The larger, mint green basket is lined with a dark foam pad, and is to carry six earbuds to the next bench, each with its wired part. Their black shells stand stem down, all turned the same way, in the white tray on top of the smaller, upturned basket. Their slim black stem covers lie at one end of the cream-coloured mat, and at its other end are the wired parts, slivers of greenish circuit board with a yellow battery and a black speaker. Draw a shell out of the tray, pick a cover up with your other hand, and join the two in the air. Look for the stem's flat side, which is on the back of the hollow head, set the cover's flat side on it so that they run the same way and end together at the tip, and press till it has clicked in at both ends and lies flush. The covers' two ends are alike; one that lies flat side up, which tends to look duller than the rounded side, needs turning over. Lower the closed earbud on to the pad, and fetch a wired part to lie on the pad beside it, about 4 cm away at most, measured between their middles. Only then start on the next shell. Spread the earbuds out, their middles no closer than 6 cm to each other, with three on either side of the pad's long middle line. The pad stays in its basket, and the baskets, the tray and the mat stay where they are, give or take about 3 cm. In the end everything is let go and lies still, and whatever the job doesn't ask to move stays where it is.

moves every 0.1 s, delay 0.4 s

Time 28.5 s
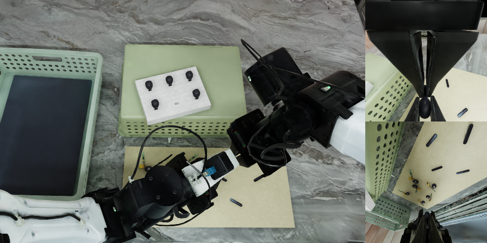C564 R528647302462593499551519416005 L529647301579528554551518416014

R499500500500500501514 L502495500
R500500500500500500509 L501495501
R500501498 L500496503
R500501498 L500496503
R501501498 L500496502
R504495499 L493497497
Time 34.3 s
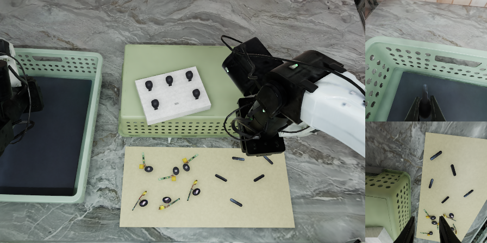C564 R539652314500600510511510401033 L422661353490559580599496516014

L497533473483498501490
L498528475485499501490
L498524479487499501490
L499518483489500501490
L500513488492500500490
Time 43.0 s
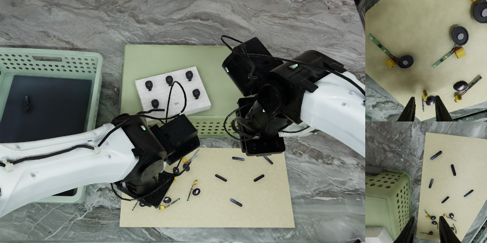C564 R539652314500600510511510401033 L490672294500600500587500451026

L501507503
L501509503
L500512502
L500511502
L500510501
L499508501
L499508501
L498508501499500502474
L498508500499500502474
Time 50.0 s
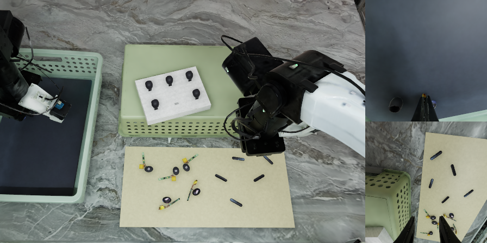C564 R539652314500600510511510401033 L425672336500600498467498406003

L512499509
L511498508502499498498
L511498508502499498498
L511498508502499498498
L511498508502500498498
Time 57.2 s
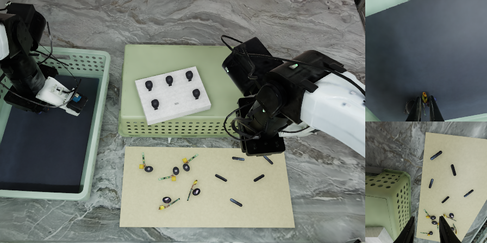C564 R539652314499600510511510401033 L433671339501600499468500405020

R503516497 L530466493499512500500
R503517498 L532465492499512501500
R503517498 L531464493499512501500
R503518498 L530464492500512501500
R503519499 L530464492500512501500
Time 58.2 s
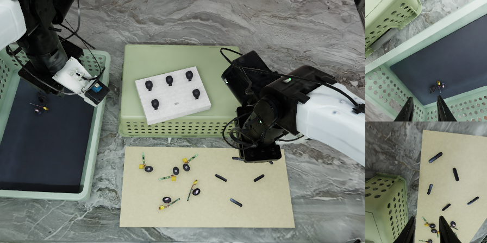C564 R540660314499599511510511401033 L453645338502600505445505417030

R502520499 L537492490497513503500
R503520499 L538502491497514503500
R503520499 L540508492498518504500
R503520498 L541510493499521503500
R502515498 L529508498500516503500
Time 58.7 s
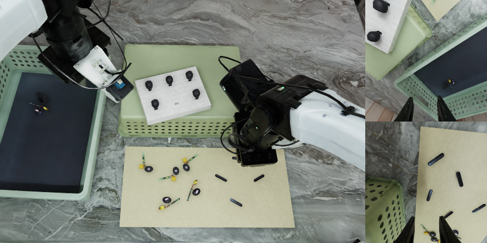C564 R540666314499599511510511401033 L467632335505599509433510427030

R502513498 L526508499501515502500
R502512498 L524508501501514502500
R503512497 L526508501501515502500
R503512496 L523509502501512502500
R503510496 L519509502501510502500
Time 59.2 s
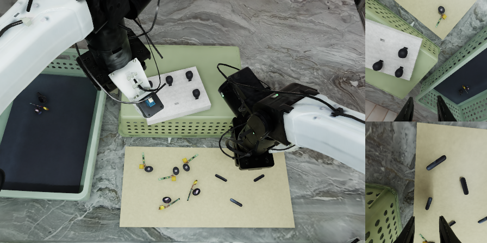C564 R540670314499599511510511401033 L481633331505600508419509442030

R503509496 L516508503501509502500
R504509495 L516507504501508501500
R504509495 L516508504501508501500
R504509495497499499500 L514509503501507502500
R504509495497499499500 L514509503501507502500
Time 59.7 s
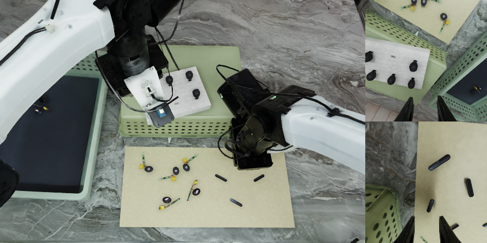C564 R539672315498599512510512401033 L487634330506599508412509453030

R504509495497500499500 L515508503501507501500
R503508495 L514507504501507501500
R501504497 L511507505500505501500
R500502499 L508507505500504501500
L506508504
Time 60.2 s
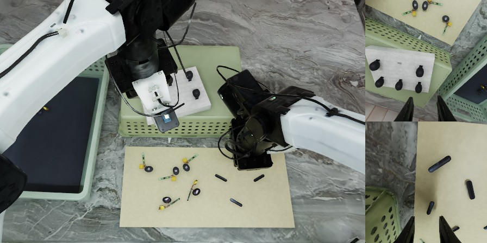C564 R540673314499599511510511401033 L491634329506599509409509460031

L505508503
L505508503
L505507503
L504504502
hold
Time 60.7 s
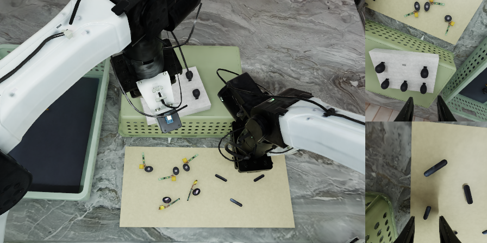C564 R540674314499600510510510401033 L493634329507599509408510463031

hold
hold
hold
hold
L499506501499499502500
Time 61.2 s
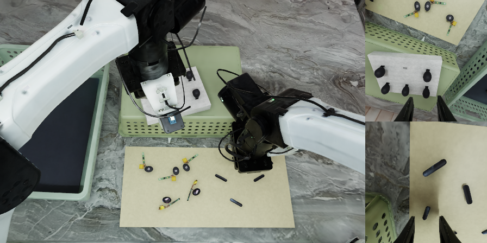C564 R540674313499600509510509401033 L494636330506599509407509465031

L499513502497499503500
L500519502496499504500
L499523501495499504500
L498516500496499503500
L498513499497499503500
L498512499497499503500
L498514499497499503500
L498512499497499502500
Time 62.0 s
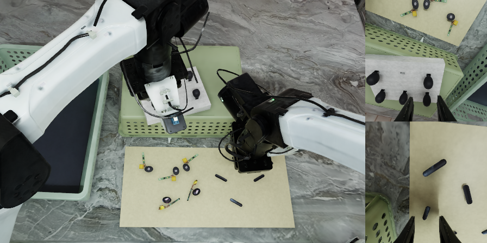C564 R540674313499600509510509401033 L495642331503600505407504464031

L498510499497499502500
L498510499497499502500
L498513498496499502500
L498512498497499502500
L498508498497499502500
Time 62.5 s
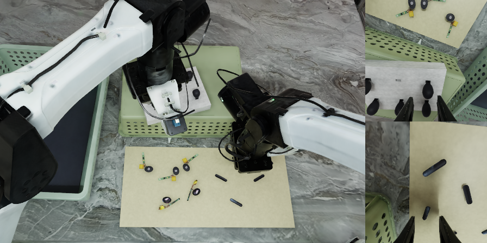C564 R540674313499600509510509401033 L495645331500600504407502464031

L498505498
L498505498
L497503498
L497502497
L497502497
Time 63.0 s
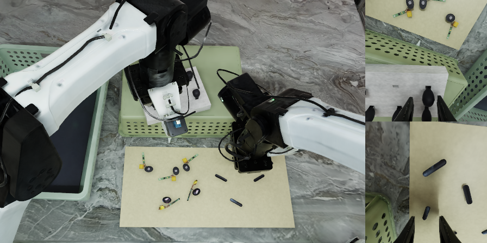C564 R540674313499600509510509401033 L495648331499600502407500464031

L497502497
L498501498
hold
hold
hold
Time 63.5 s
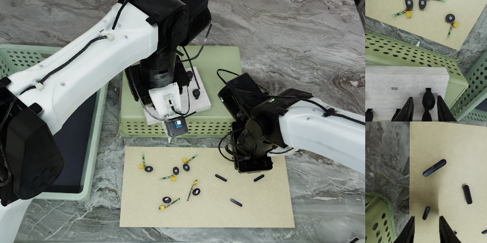C564 R540674313499600509510509401033 L495648331498600501407499464031

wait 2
R502500500 L500499501
R504501501500501500500 L499499501501500500500
R504500501
hold
R500502501
R499504500
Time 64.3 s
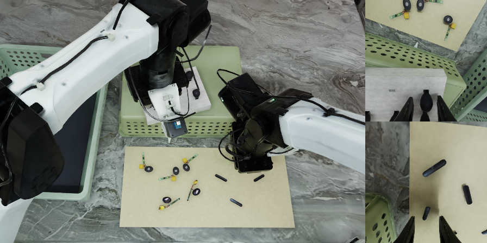C564 R541675313499600509510509401033 L494649331497600500407497464031

R499507500
R499509501
R498507502
R498505503
R498504503
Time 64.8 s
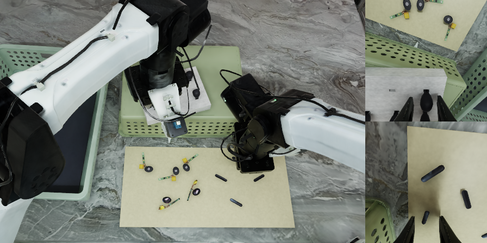C564 R542676313500600508509508401033 L494649331497600500407497464031

R498504502 L500498501
R499504502 L500497501
R499504501 L500497501
R499504501501500500473 L500497501501500500469
R499504502501500500473 L500497500501500499469
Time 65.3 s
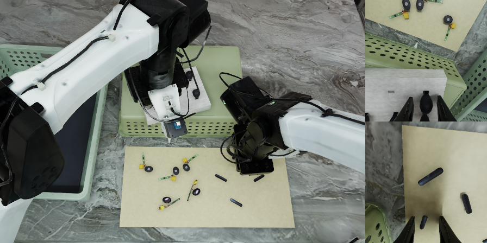C564 R542677313500600508509508401033 L494649331497600500407497464031

R498503504502500500487 L500498500501500499487
R498502505 L500498500501500499487
R498502505 L500497500501500499487
R498502505 L500498500
R498502505 L500493500
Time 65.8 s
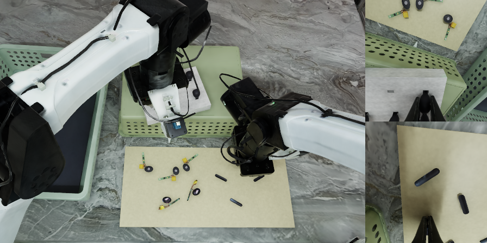C564 R542677312500600507509507401004 L494649331497600500407497464013

R498502505 L501489500502500498490
R498502505 L501488500
R498502505 L500486500503500498490
R498502505 L500486500503500498490
R498502505 L500486500503500498490
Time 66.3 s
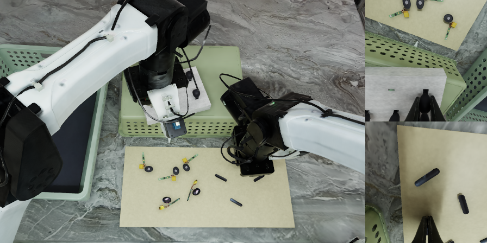C564 R542677312500600507509507401004 L494649331497600501407498464013

R498502505 L500488500
R498502505 L500490500502500498490
R498502505 L500493500
R498503505 L500494500
R498502505 L500496500
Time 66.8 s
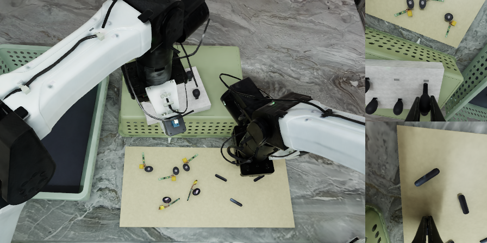C564 R542677312500600507509507401004 L494644331500600504407502464013

R499502505
R499502505
R498502505
R498502505
R498502505
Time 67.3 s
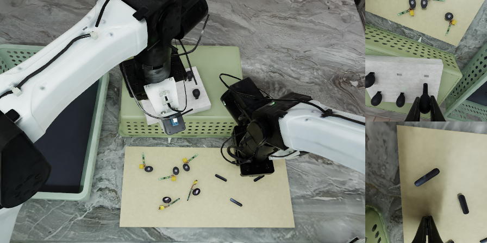C564 R542677312500600507509507401004 L494642331501600506407504464013

R498502505
R498500505
R498497505
R498496505
R498494506
R498495506
R498495506
R497495506503500501527
R497495506503500501527
R498495503502500500516
R499496500
R500496501
R501496501
R500487502
R499478503
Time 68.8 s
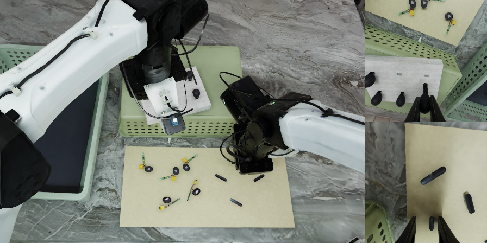C564 R542677314499600509509509401030 L494642331502600506407504464013

R499476504
R499479503
R501488500
R501494500
R500500501
